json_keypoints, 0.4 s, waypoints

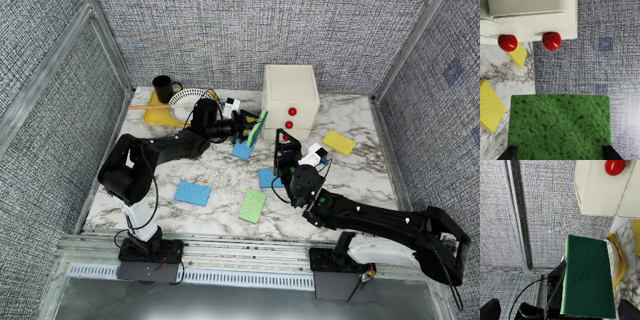R 272 -85 266, 96 27 0, 2 -5 -100, 91. L 370 -22 221, 29 -95 -16, -3 -17 98, 56. Camera -200 6 900, 54 3 -84, 5 -100 0
{"right": {"points": [156.2, -117.3, 265.7, 270.8, -81.8, 321.4, 272.6, -87.7, 210.2]}, "left": {"points": [335.4, 91.8, 240.0, 368.3, -28.4, 258.8, 371.0, -15.1, 183.5]}}

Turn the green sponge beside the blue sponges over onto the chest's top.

{"right": {"points": [149.3, -109.0, 259.6, 265.1, -77.2, 315.8, 265.3, -78.8, 203.0]}, "left": {"points": [337.8, 78.4, 258.9, 371.3, -37.4, 272.8, 372.2, -35.9, 237.3]}}
